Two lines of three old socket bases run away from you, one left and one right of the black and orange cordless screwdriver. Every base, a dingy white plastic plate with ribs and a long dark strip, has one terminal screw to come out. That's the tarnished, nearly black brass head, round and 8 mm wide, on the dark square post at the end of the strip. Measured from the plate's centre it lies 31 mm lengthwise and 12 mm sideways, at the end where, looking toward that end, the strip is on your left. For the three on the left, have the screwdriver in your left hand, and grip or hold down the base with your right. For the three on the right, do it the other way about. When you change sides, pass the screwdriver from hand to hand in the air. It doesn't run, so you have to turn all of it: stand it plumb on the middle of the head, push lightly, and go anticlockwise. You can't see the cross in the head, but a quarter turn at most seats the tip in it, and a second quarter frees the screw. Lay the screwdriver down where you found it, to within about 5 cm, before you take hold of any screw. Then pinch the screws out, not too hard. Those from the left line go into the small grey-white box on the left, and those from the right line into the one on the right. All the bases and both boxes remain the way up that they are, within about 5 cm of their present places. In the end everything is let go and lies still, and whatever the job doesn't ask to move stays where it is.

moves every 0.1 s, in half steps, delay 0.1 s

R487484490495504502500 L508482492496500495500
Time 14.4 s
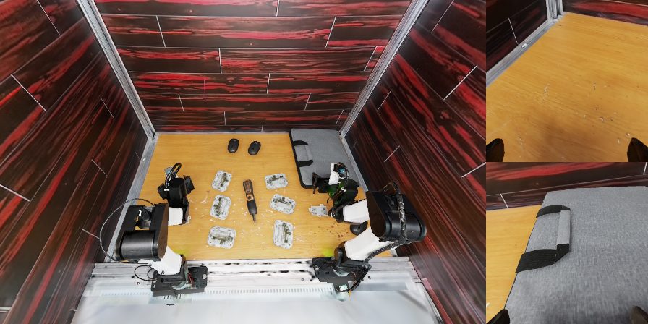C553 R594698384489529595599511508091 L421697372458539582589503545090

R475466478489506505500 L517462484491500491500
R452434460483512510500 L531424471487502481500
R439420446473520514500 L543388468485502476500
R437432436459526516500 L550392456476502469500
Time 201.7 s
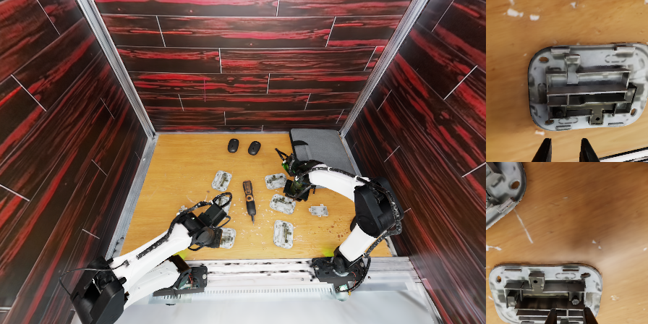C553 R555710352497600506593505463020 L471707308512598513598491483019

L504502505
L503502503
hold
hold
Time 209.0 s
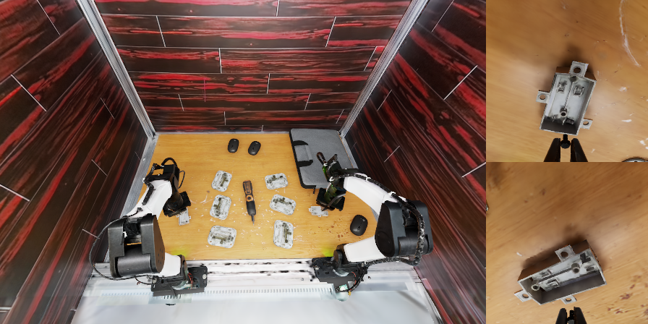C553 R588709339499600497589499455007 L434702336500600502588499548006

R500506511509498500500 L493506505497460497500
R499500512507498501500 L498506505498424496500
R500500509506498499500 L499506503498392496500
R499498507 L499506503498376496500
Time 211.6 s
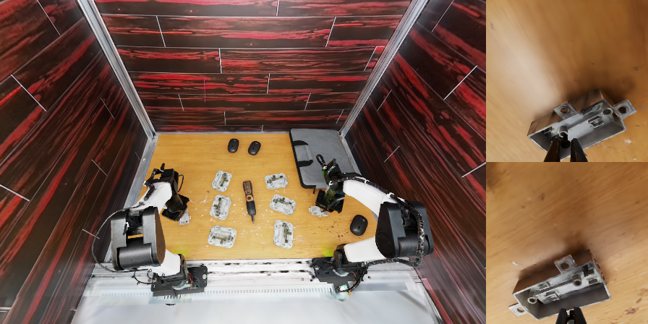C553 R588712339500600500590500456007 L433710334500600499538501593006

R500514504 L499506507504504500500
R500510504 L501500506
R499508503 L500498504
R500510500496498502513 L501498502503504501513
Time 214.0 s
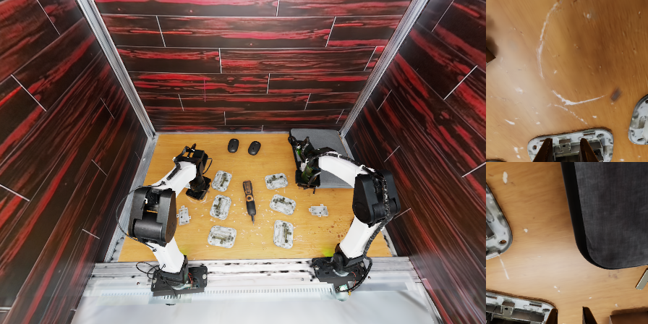C553 R567706367498600504599503489019 L457703357501600504539496592018

R445498559499472498500 L560502552498488501500
R444498557499470498500 L559504548498488501500
R447498554499472498500 L559504548498488501500
R450498550499472498500 L554504544498490501500
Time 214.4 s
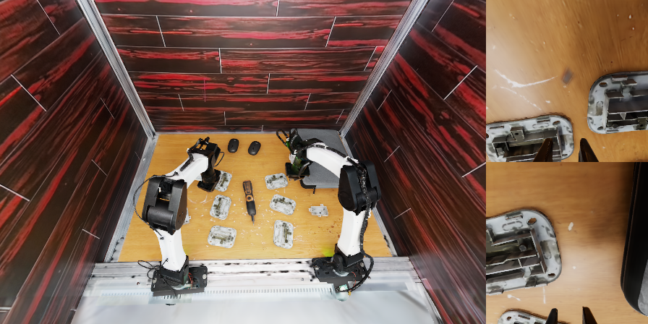C553 R558706379497600505600503504019 L467703367502600506536494593018

R457498541497476497500 L548506535496490502500
R465500531497480497500 L541506528496492502500
R480500513495486498500 L524506514495492502500
R484502507495488498500 L519508509495494502500
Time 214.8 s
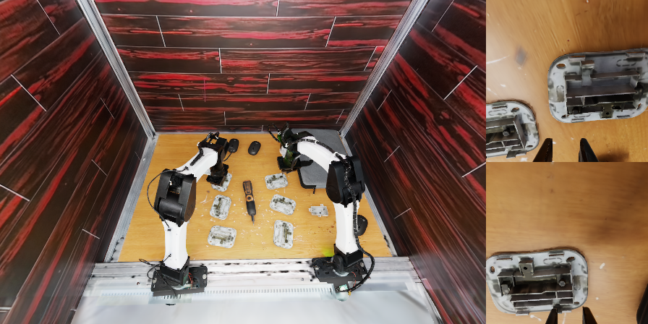C553 R552706387496600506599503514019 L474703373502600507534493594018

R484500509495488498500 L517508508495494502500
R480502513497490499500 L520508511496494502500
R485508505497492499500 L516514506
R491514495497494497500 L511518500
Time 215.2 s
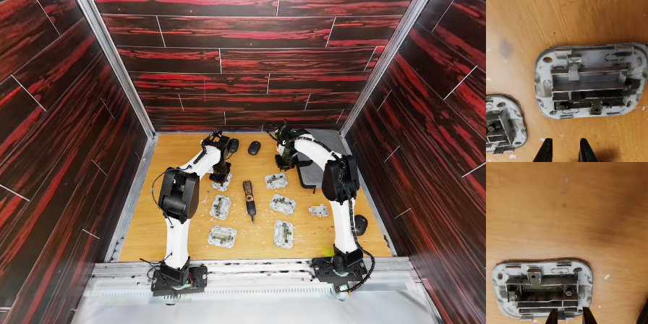C553 R550706389497600506598502518019 L476703375502600507533493594018

R495520493 L505522498
R496524495 L505526498
R497530493 L505530498
R497528493 L505530498
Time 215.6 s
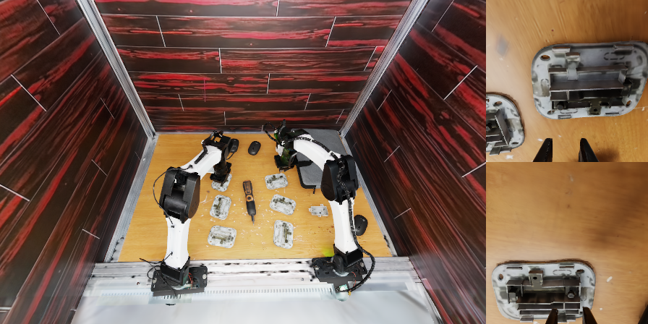C553 R550707389497600505598502519019 L476704375502600507532493594018

R497522493 L505528496
R496516495 L505524496
R496514495 L504522494
R496514495 L504520494
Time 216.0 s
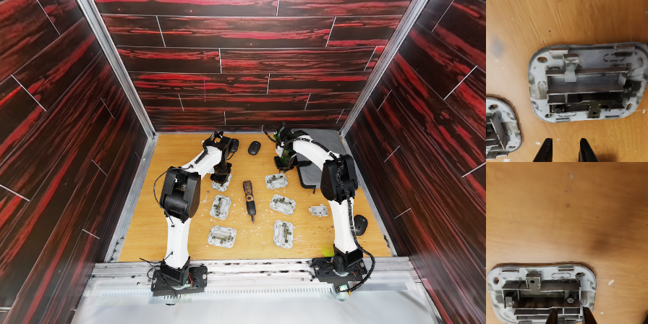C553 R550708389497600505598502519019 L476705376502600507532493594018

R497514493 L502518495
R498512495 L501512497
R498508496 L499504498
hold
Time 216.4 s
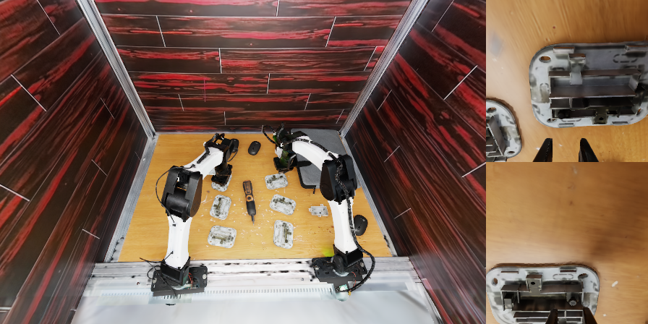C553 R549710388498600503598501520019 L477707375501600505531495595018

hold
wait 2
R504502498 L492498501
R505508498497500499500 L483498501
R507514497 L483504501498500501500
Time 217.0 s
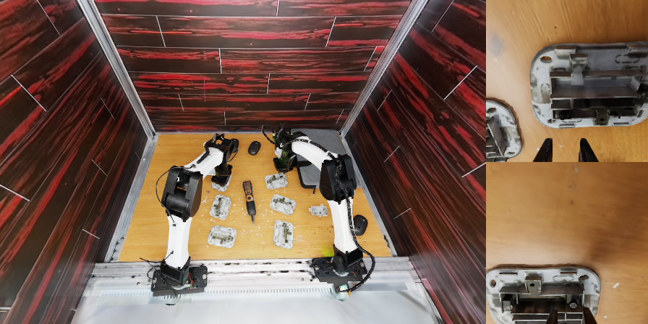C553 R549711388498600503598501520019 L477708374501600504531496595018

R505518498495500498500 L488508503496502502500
R505516498 L491504504
R505516498 L489510505
R503510501 L490510507496502502500
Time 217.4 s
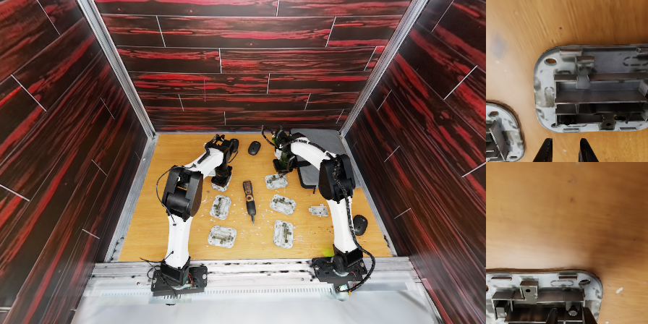C553 R550714387499600501598501521019 L477709374501600503532497595018

R503504503 L490508507
R504506500498502501500 L491510509
R504508498 L489506509
R504508498 L490502511500500500500
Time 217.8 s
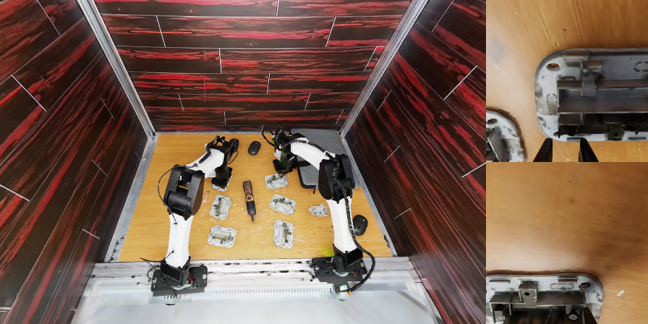C553 R550714387499600501598501521019 L476712373500600501532499595018

R504506498 L490502511
R504504498 L491502510
R504504498 L491500510
R504504498 L494496511
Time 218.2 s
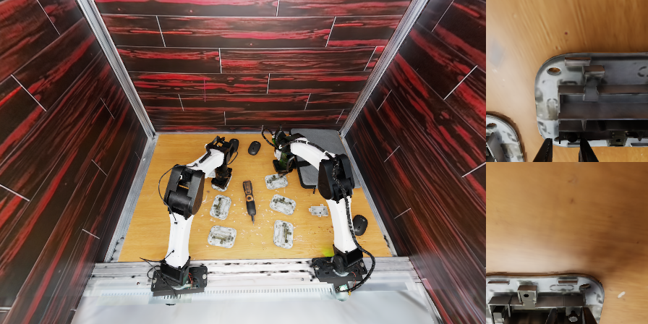C553 R550714387499600501598501521019 L476712373500600500532500595018

R504504498 L494496511
L494496511
L493496510
L497496508
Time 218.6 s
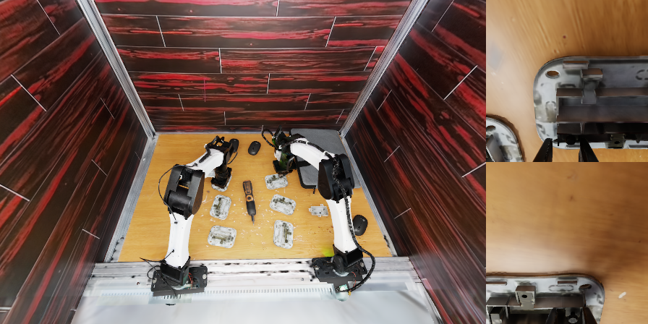C553 R550715387499600500598501521019 L475712374500600500532500595018

L499496503
hold
hold
hold
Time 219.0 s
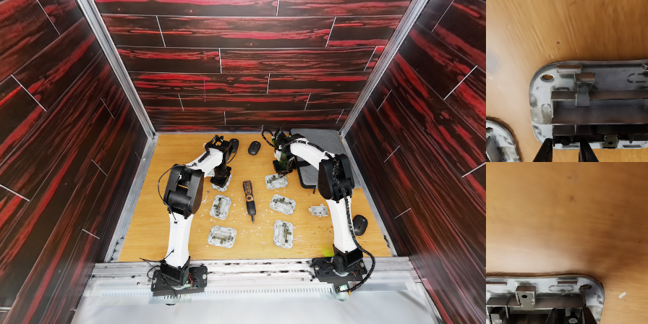C553 R550715387499600500598501521019 L475712375500600501532499595018

L497500499499500503500
R502502499499500498500 L496502500500500504500
R502502499499500498488 L496502500500500504488
R502500499499500498488 L495502498500500504488
R501498502500500500495 L497502497499500503495
R499498503
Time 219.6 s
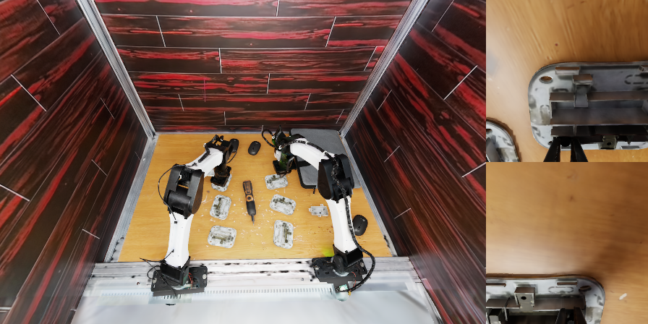C553 R550715387499600500598501521007 L475712375499600501532499595006

hold
hold
R499498503500500500508
hold
R498494505 L500498500
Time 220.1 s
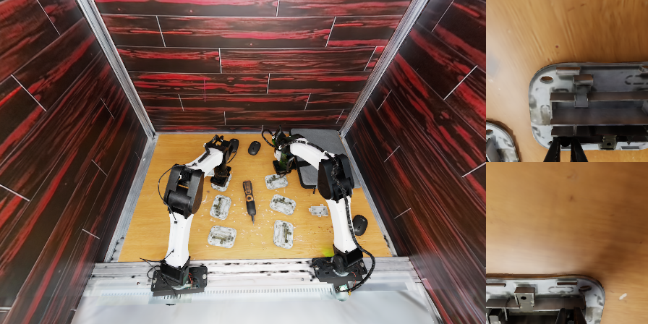C553 R550715387500600500598501521007 L474712375499600501532499595006

R498490505 L501494502
R498484505 L501486502
R500478500 L503480501
R500470500 L503472501
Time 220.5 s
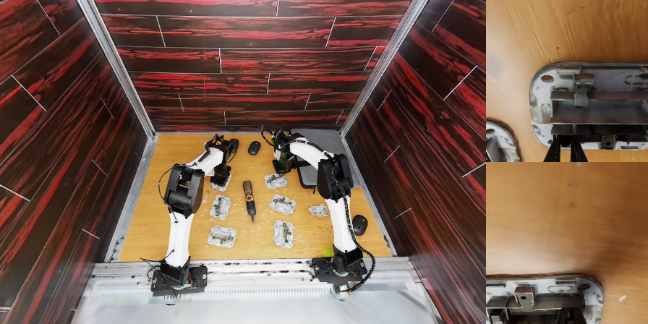C553 R549714388499600500598501521007 L474711375498600501532500595006

R501464497 L503468501
R509462490 L498464495502498499500
R515462480 L492464486502496499500
R530458463 L477458473501490497500
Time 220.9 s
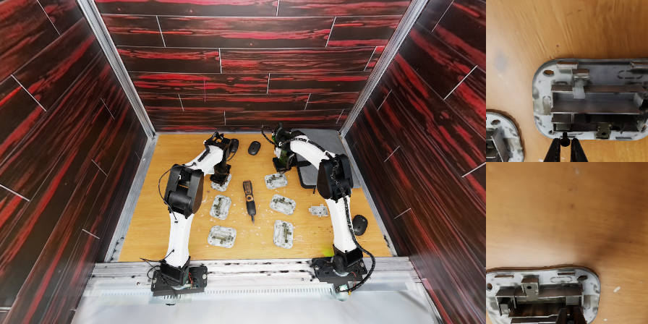C553 R550711388500600500598501520007 L474709375497600499532501595006

R539448450500502500500 L466450463503484497500
R549438437 L451444449505478496500
R551434438508502503500 L445442444507474495500
R544444450511500504500 L454450450507476495500
